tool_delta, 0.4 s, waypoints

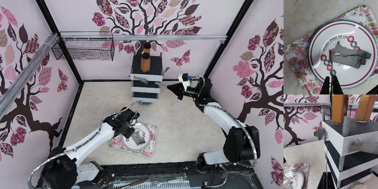R 177 564 513, -93 9 37, 37 2 93, 2. L -62 761 326, 22 93 28, 76 2 -66, 6. Camera 870, 2 78 63, 100 -2 0

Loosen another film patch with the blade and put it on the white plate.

R508506507499501501498 L487517524496496502494
